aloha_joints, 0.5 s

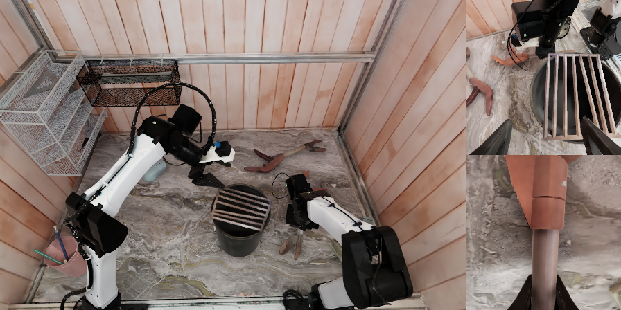R joints 9 83 44 -39 12 23, 268 -294 39, 23 -17 -96, -27 -96 10, 22. L joints -31 117 126 -77 47 65, 312 -33 272, -17 -75 -64, -96 26 -5, 72. Camera -120 -57 884, 64 -1 -77, -2 -100 -1
[-0.548, 2.042, 2.204, -1.350, 0.819, 1.138, 0.78, 0.162, 1.449, 0.775, -0.682, 0.213, 0.406, 0.23]

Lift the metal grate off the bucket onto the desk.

[-0.573, 2.060, 2.201, -1.458, 0.841, 1.217, 0.78, 0.169, 1.518, 0.700, -0.477, 0.252, 0.417, 0.00]
